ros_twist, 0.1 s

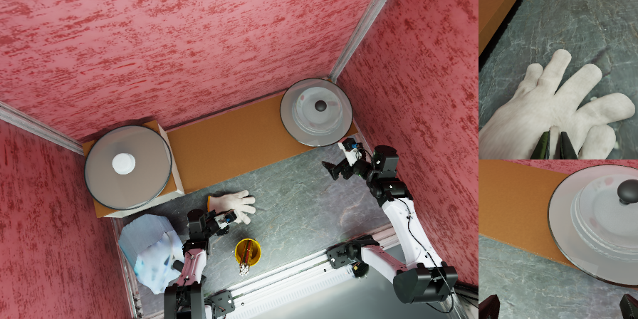R 364 -333 196, 74 27 -62, 34 -94 -1, 97. L 312 102 39, 26 -79 -55, -96 -19 -18, 9. Camera 250 77 1064, 25 -8 -97, -34 -94 -1

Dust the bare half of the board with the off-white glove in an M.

right_twist: {linear: {x: 0.000, y: 0.000, z: 0.000}, angular: {x: 0.00, y: 0.00, z: 0.00}}
right_gripper: {position: 0.097}
left_twist: {linear: {x: 0.003, y: -0.001, z: 0.003}, angular: {x: -0.01, y: 0.01, z: 0.03}}
left_gripper: {position: 0.000}
